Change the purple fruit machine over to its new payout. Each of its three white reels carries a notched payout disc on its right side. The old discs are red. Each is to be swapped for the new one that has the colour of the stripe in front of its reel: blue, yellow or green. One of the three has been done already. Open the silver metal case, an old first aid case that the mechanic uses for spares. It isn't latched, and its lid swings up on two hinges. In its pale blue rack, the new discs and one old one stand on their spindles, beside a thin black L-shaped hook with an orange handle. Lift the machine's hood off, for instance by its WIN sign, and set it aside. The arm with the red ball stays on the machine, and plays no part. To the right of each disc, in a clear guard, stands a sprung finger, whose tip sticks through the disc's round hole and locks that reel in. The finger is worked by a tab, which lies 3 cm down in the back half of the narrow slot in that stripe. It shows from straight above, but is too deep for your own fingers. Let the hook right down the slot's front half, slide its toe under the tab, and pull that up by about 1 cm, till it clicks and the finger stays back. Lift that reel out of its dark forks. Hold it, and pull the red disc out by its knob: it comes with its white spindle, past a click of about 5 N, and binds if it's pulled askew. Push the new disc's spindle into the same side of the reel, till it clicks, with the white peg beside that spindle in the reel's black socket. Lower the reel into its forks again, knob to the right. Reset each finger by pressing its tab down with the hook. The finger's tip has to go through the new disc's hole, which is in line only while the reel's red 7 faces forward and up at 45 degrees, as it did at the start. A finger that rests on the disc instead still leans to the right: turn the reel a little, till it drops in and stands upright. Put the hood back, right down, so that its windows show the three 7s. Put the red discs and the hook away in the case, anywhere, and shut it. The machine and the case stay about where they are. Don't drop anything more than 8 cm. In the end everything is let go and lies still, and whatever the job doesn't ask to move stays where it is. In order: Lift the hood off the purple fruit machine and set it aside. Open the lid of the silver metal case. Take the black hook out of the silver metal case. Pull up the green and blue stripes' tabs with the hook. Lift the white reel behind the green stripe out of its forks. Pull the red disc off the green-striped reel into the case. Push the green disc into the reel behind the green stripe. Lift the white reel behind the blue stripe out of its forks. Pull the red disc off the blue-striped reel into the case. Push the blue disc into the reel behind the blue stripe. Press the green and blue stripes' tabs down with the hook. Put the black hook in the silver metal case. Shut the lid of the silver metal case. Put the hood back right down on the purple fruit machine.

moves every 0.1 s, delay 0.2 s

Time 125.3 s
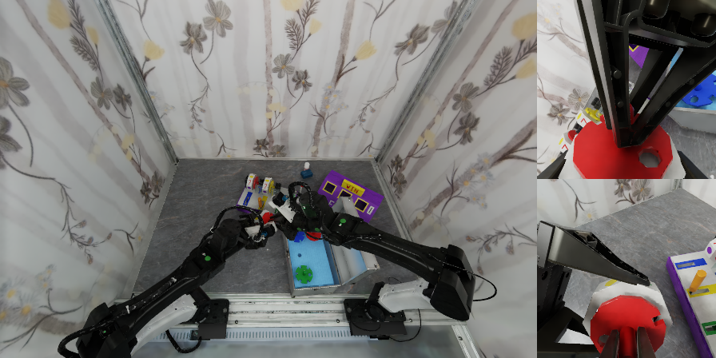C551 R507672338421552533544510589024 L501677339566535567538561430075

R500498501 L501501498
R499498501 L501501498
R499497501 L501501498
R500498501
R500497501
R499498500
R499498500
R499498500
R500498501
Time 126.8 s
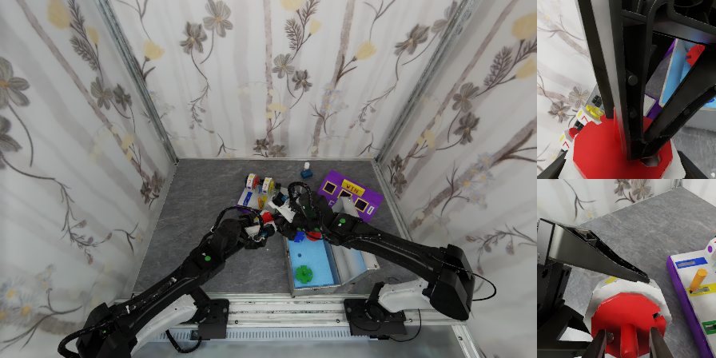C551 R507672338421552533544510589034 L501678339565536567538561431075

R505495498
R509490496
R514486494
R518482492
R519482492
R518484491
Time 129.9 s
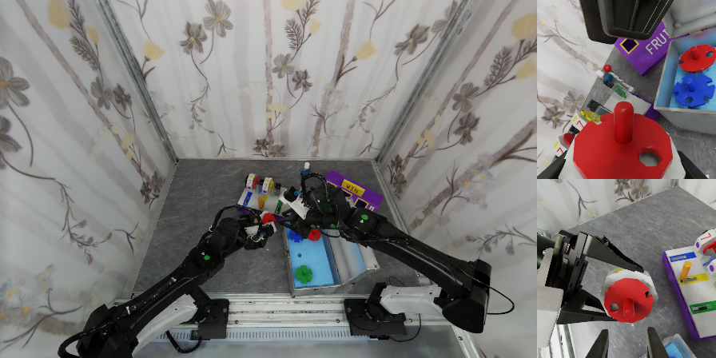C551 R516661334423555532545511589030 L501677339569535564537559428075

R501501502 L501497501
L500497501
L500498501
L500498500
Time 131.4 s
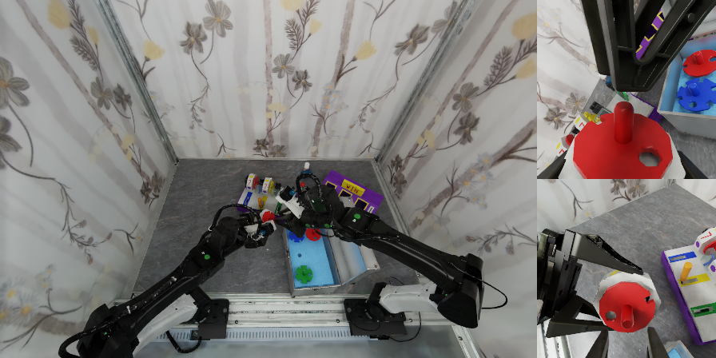C551 R513664336424556533547512587030 L502676339569534564538558428075

R489516504
R490517503
R490517502
R491517502
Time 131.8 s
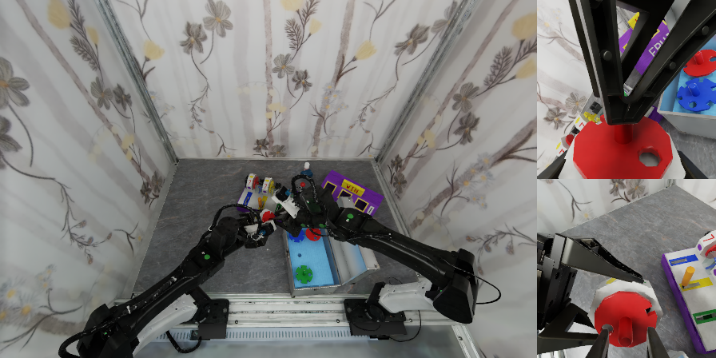C551 R510666338424555534547511587030 L502676339569534564538558428075

R493515501
R495514501
R496512500
R497512500
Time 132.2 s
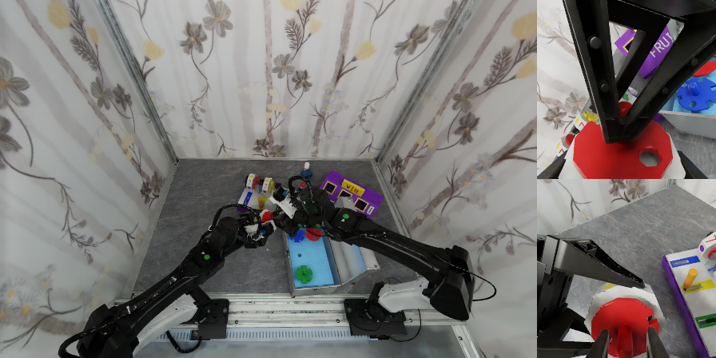C551 R508668339423554534547511587030 L502676339569534564538558428075

R497513499
R497513499
R498512499
R499506500
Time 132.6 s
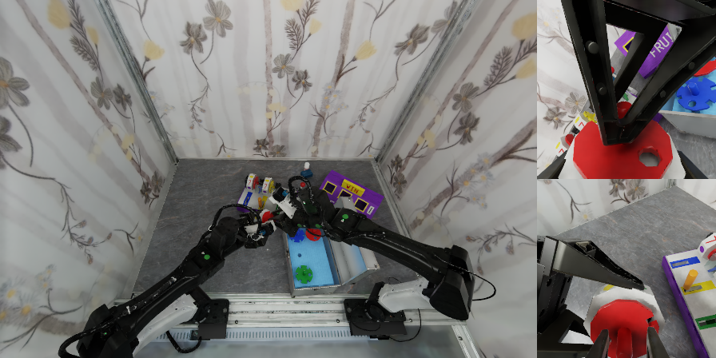C551 R508668339423554534547511588030 L502676339569534564538558428075

hold
hold
hold
hold
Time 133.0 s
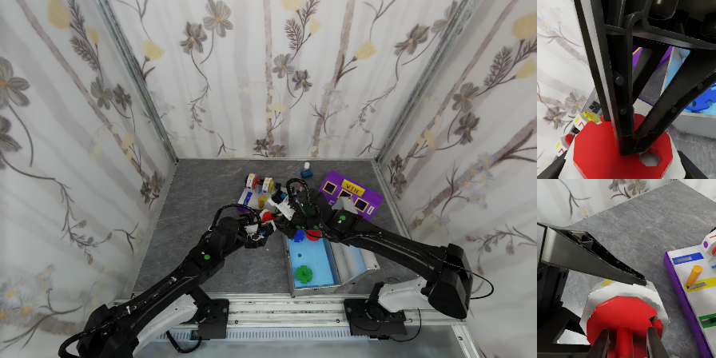C551 R507671339424555534547512588030 L502676339569534564538558428075

R500500500501500500470
R500500500500500500470
R500500500500500500488
R502501502500501499488
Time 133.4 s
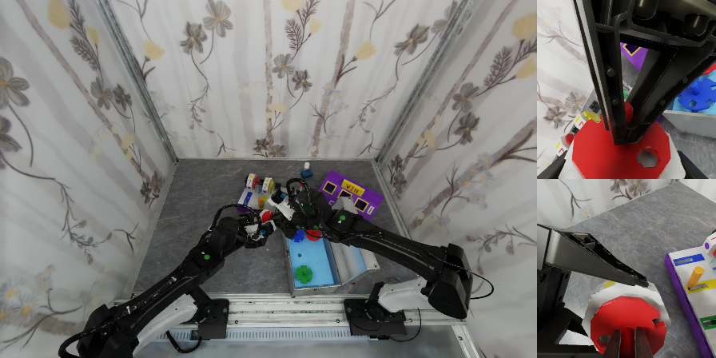C551 R507671338423555533546512588012 L501676339569534564538558428075

R502501501500500499488
R502500501501500500490 L499501501
R502500500 L498503501499500501490
R502499499 L497505501499499502490
R503498498501500501490 L495507502498498503490
R504497498 L493510503497497504490
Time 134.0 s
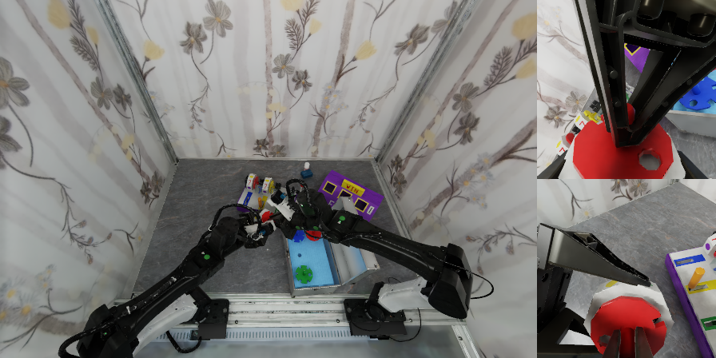C551 R507671338423555533546512588012 L501676339568534565538558429075

R505496498502500502490 L490512504497496504490
R506494498502501503490 L489513505497496505490
R507493498502501503490 L487514506496495505490
R507492498 L487515506496494505490
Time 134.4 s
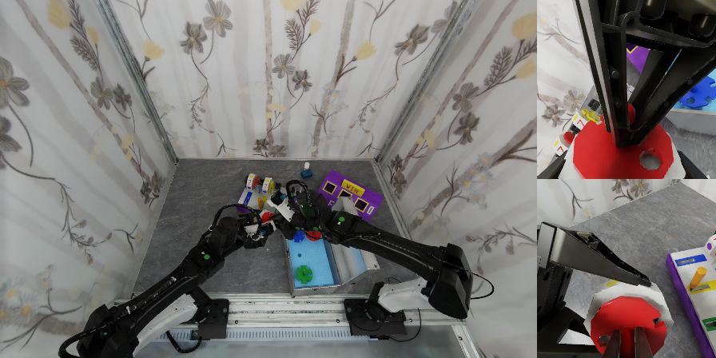C551 R507671338422553533546512588012 L501677339569535564537558428075

R507492498 L485517507496493506490
R508491498502501502490 L483519508495492507490
R508491498 L483519508495491507490
R508491498502501502490 L481521509495490507490
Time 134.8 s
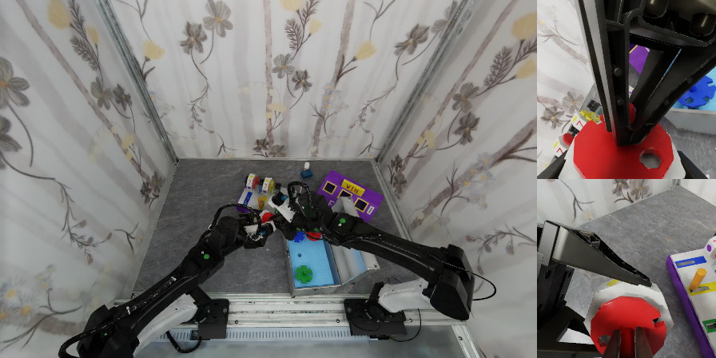C551 R507671337422552533545511588012 L501677339569536563536558427075

R509490498 L479523510494489507490
R509491498 L479523510494489507490
R509490498 L479523510494489507490
R508491498 L479523510494489507490
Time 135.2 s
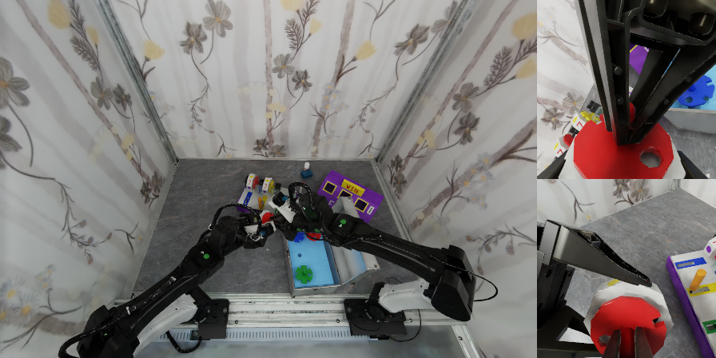C551 R507671337421552534545511588012 L501677339569536562535559427075

R508491498 L479523511494489507490
R508491498 L479523511494489507490
R508491498 L479523511494488507490
R508491498 L479523511494488507490
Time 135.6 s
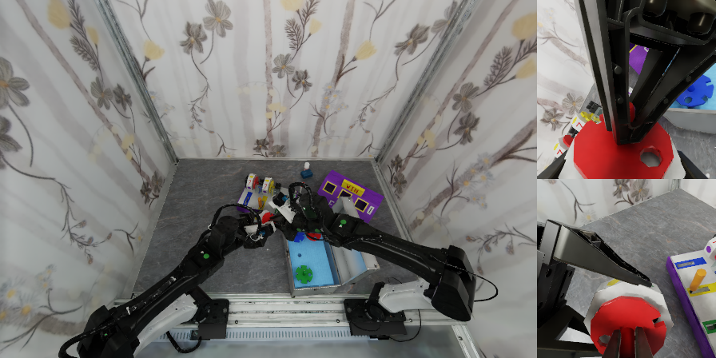C551 R507671337421551534545511588012 L501677339570536562535559427075

R508491498 L479523511494488507490
R509490498502502502490 L477525511493487508490
R510490497502502503490 L476527512492486510490
R510489497502502503490 L474529513492485510490
R511488497502501502490 L472531514491484510490
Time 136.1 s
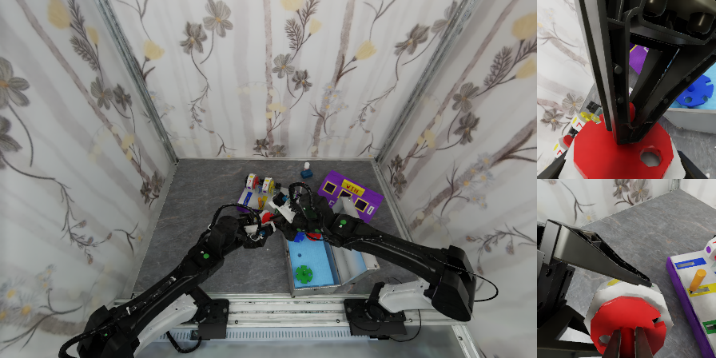C551 R507671337421550534545512588012 L501677339570536562534559427075

R510488497502501502490 L470532514491483510490
R511487496502501502490 L469534515490482510490
R511487497502501502490 L469534514490482510490
R510487497502501502490 L469533514491482510490
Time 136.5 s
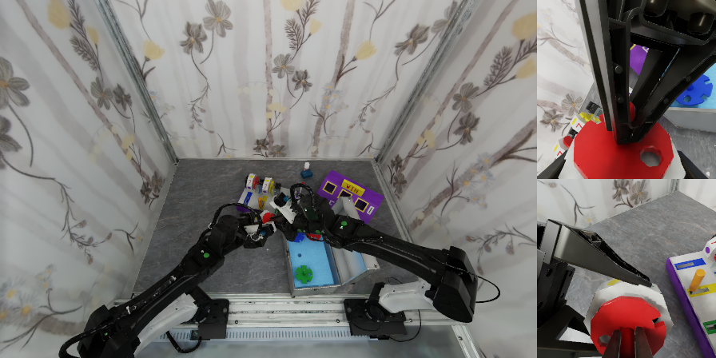C551 R507671337420550535546512588012 L501677339570537561533559427075

R510487497503501502490 L468533514491482510490
R510487497503501502490 L468533515491482510490
R510487497 L468533515491481510490
R510487497 L468533515491481510490
